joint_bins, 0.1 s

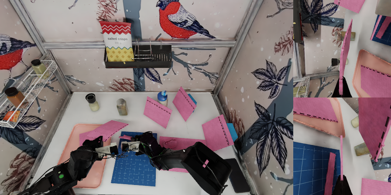R joints 50 101 40 35 1 -54, 304 45 94, 59 68 -44, 68 -13 72, 2. L joints -46 39 23 -8 -35 66, 252 187 195, 93 -12 -34, -36 -13 -93, 2. Camera -86 -64 875, 67 4 -74, 4 -100 -2

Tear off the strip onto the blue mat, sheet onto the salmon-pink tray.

128 135 131 125 129 134 0 120 132 131 110 110 107 0
